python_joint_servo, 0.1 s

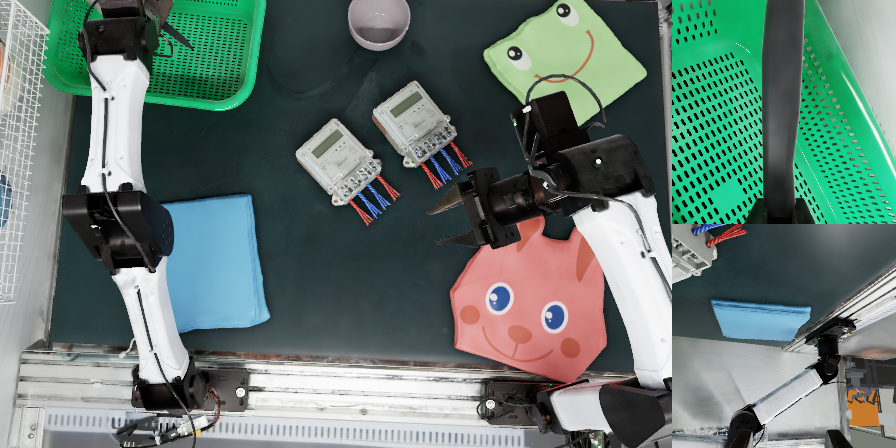R joints 18 103 98 -84 -46 90, 275 -82 239, -22 69 -69, -94 -33 -3, 40. L joints 6 147 142 -45 -13 -52, 636 408 129, 59 28 -75, 75 -53 40, 15. Camera 175 59 940, 13 1 -99, 4 -100 0
right.servo_j([0.313, 1.791, 1.716, -1.468, -0.811, 1.562])
right.gripper.move(0.040)
left.servo_j([0.097, 2.569, 2.480, -0.787, -0.224, -0.905])
left.gripper.move(0.015)

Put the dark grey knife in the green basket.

left.servo_j([0.092, 2.679, 2.457, -0.803, -0.224, -0.910])
left.gripper.move(0.000)
